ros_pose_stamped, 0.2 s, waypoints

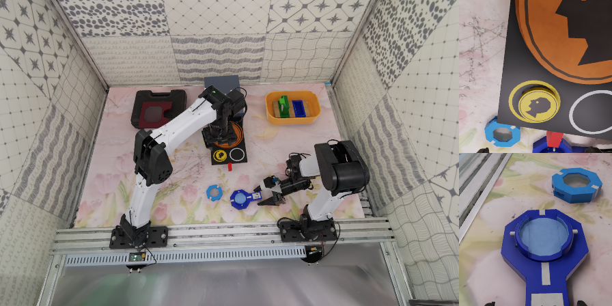R 132 -140 24, -16 89 -42, 99 16 -3, 50. L 291 5 155, 0 0 -100, 25 -97 0, 67. Camera -187 -10 941, 49 -2 -87, -4 -100 0
right_pose: {position: {x: 0.1316, y: -0.1397, z: 0.0237}, orientation: {x: -0.552, y: -0.637, z: -0.337, w: 0.419}}
right_gripper: {position: 0.0497}
left_pose: {position: {x: 0.2914, y: 0.0048, z: 0.1548}, orientation: {x: 0.992, y: 0.125, z: 0.000, w: 0.000}}
left_gripper: {position: 0.0668}

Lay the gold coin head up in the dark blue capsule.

right_pose: {position: {x: 0.1384, y: -0.1387, z: 0.0137}, orientation: {x: -0.548, y: -0.642, z: -0.344, w: 0.410}}
right_gripper: {position: 0.0498}
left_gripper: {position: 0.0663}
